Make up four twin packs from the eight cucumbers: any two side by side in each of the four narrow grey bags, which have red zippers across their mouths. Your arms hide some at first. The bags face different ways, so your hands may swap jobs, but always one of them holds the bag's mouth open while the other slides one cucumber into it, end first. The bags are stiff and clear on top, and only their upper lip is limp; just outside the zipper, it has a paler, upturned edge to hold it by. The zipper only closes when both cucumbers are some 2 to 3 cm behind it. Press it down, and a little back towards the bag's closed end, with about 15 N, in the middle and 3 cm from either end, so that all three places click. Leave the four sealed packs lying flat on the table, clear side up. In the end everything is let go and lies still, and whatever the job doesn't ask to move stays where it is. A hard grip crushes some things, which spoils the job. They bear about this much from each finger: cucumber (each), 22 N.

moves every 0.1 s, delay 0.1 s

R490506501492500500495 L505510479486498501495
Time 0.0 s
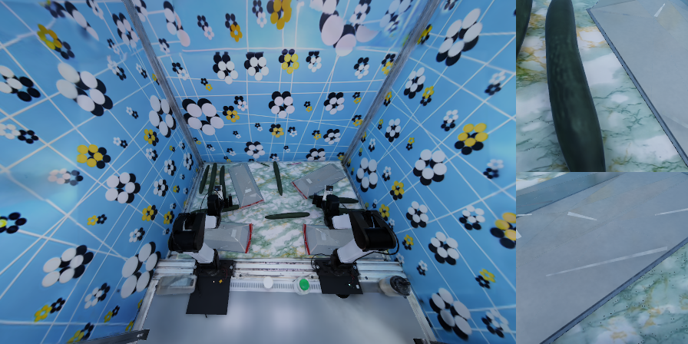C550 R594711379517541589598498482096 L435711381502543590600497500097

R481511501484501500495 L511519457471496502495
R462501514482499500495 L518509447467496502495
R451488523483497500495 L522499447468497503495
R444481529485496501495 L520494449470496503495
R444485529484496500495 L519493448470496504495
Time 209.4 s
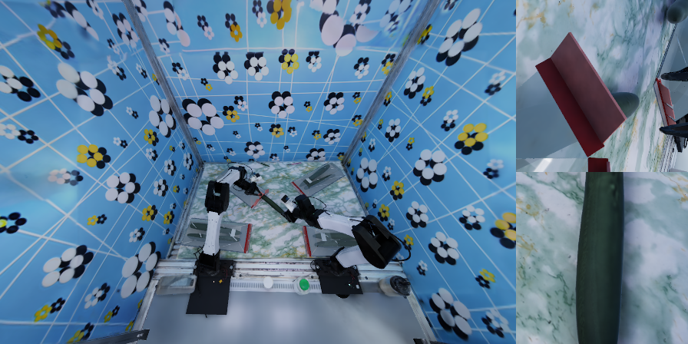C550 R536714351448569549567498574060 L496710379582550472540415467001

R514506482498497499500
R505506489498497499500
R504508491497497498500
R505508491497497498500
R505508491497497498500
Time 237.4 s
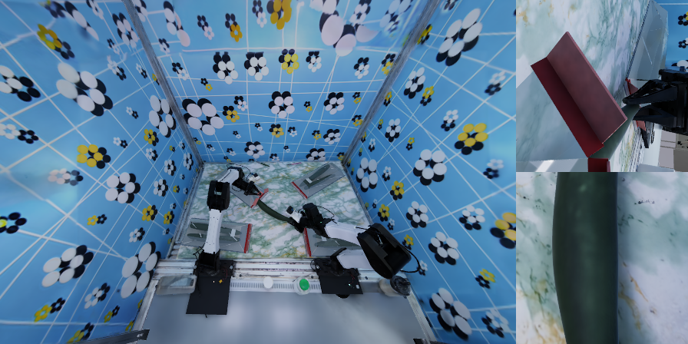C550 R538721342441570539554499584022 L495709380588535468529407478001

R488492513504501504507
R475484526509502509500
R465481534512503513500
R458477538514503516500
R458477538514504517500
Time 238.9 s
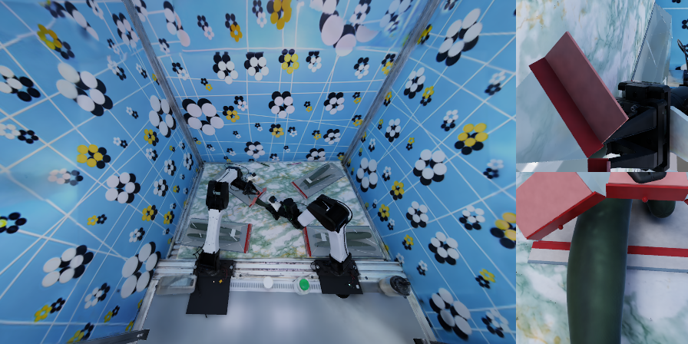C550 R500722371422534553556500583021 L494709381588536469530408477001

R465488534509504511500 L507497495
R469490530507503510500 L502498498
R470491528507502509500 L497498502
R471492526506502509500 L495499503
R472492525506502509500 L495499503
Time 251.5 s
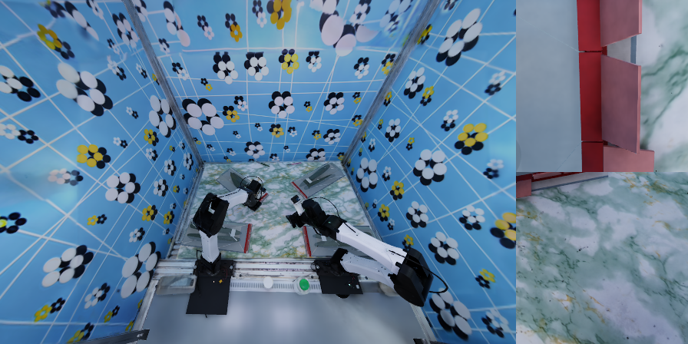C550 R540696343459569560582500557090 L485726368515596523575504434000

L472541489492495511500
L465549480488495514500
L466549480488495513500
L467548482489495513500
L468546483489495513500
L468546484490495513500
L468546483490495513500
L468547483489495513500
L468546484490495513500
L468546484490495513500
L468547483489495513500
L468546484490495513500
L479532498497495508500
L489519513504495503500
L494512515505496501500
L496507515504496500500
L493494510502496502512
L489481505500496504512
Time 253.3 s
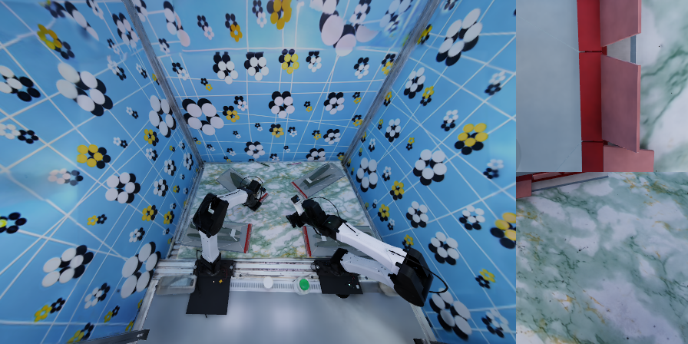C550 R540696343459569560582500557090 L486726368516596523575504434002

L490463502498496503540
L493445503499495502540
L504424509502495497540
L512412511503495494524
L515418519506495492513
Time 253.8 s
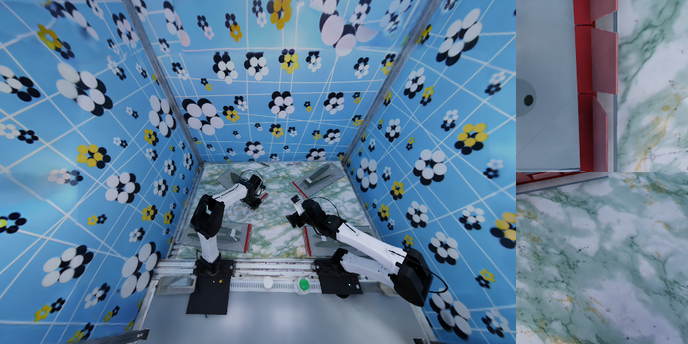C550 R540696343459569560582500557090 L486708366514598515575499434067

L517429523509495492500
L509457518508496495500
L503477514506496497500
L498490512505496499500
L498491514506495499500
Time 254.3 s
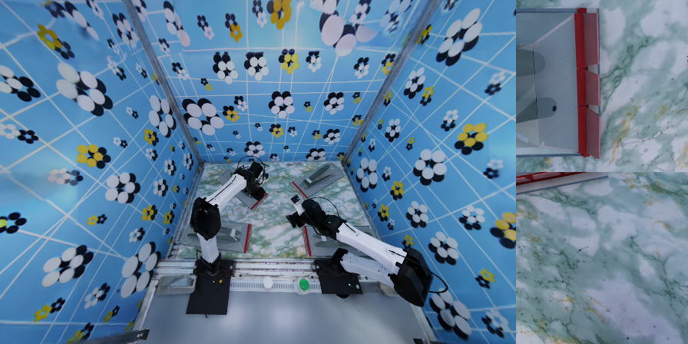C550 R540696343459569560582500557090 L490693368520596517575496434070

L499490516507495499500
L500490517507495498500
L500490517507496498500
L501490516507497499500
L501492512506498499500
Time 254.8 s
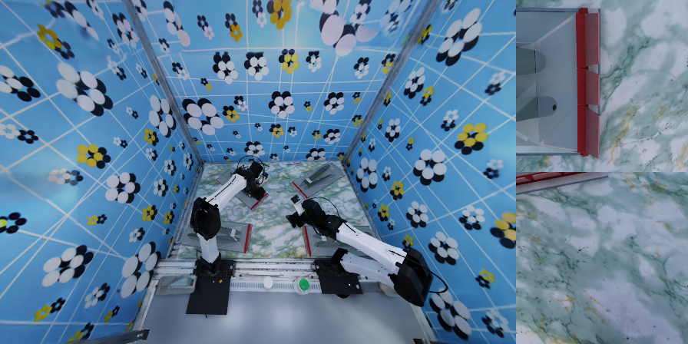C550 R540696343459569560582500557090 L491692370521596520577497436070

L500496507503499500500
L499499503
hold
hold
L499502499
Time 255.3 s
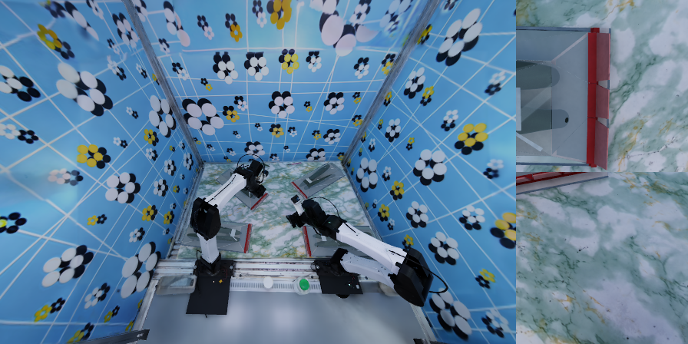C550 R540696343459569560582500557090 L491690372521595524577499437070

L499502499
L499502499
L499502499
L499502498
L500502498
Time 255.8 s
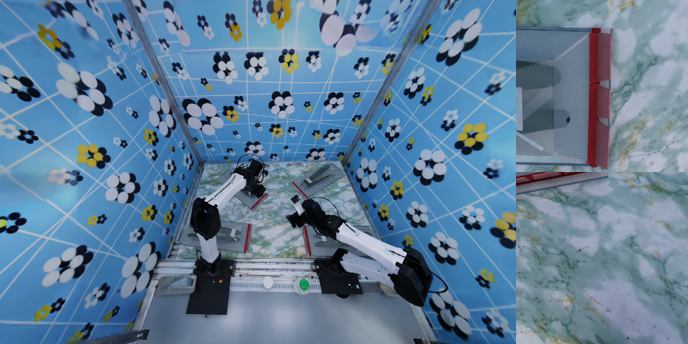C550 R540696343459569560582500557090 L491690372521595524577499437070

L500502498
L500502499
hold
hold
hold
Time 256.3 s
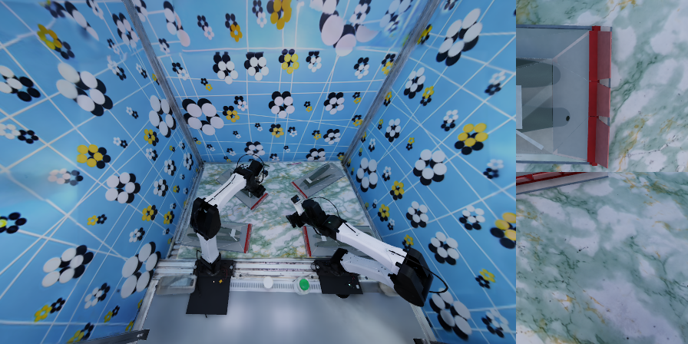C550 R540696343459569560582500557090 L491691372521595524577499437070

hold
hold
hold
hold
hold
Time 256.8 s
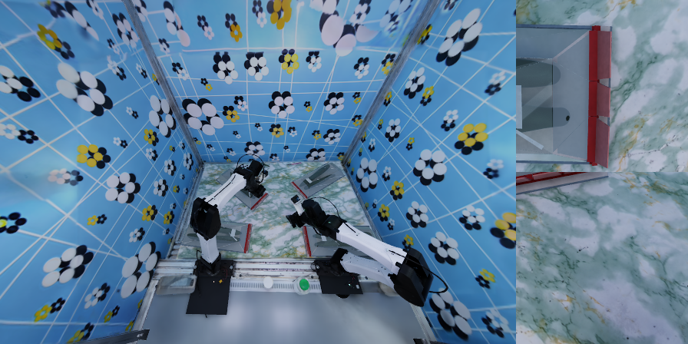C550 R540696343459569560582500557090 L491691372521595524577499437070

done
